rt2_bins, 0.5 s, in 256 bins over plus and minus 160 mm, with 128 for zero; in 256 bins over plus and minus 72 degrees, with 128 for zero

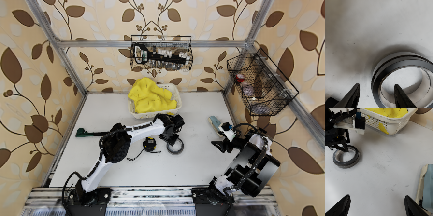R 253 -355 137, 56 62 -55, 74 -68 -2, 77. L 292 -101 35, 15 -10 -98, -58 -82 0, 49. Camera -125 -55 859, 63 0 -77, -1 -100 0

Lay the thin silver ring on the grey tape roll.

0 128 128 128 128 128 128 39 124 132 160 128 128 128 105
